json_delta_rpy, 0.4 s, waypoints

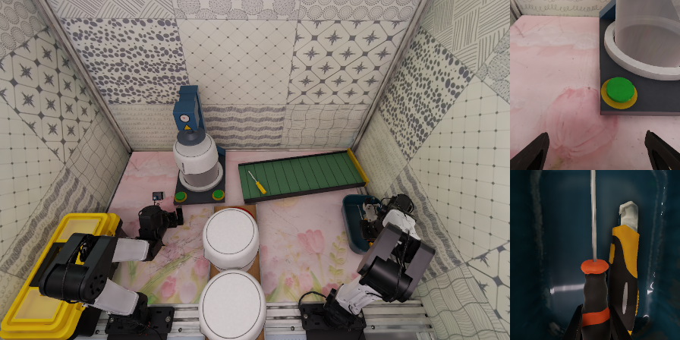R 259 -488 50, 26 -6 -96, -6 -100 4, 24. L 370 288 57, 87 6 -49, 7 -100 0, 92. Camera -110 -44 889, 63 -2 -77, -2 -100 1

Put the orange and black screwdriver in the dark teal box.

{"right": {"position": {"x": -3.3, "y": 7.1, "z": -13.8}, "rotation": {"roll": 2.8, "pitch": 1.0, "yaw": 0.0}, "grip": 0.39}, "left": {"position": {"x": 0.1, "y": 0.0, "z": 0.1}}}
